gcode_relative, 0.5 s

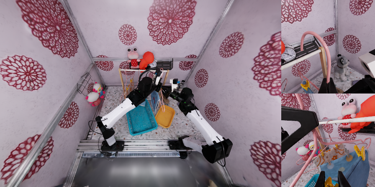R 340 -109 412, 65 76 2, 74 -62 -27, 19. L 346 -89 492, 75 -67 -3, -66 -74 -10, 4. Camera -112 56 891, 63 0 -77, 0 -100 0

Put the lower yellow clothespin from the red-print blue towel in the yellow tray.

T1 G91 G1 X-10.4 Y-13.1 Z-1.6 A-0.5 B1.9 C1.2 S17.3
T2 G91 G1 X0.0 Y0.3 Z-0.4 A0.0 B0.0 C0.0 S0.0
